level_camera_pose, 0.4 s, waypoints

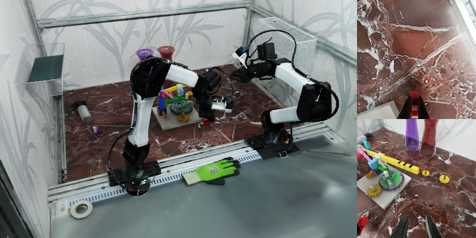R 249 641 1195, -72 47 51, 57 -1 82, 23. L 150 787 1061, 36 92 18, -12 24 -96, 8. Camera 861, 0 60 80, 100 0 0
R562660549428547551557499582023 L537697515536592518488524404008

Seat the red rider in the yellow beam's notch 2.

L544682527566570527514524404000
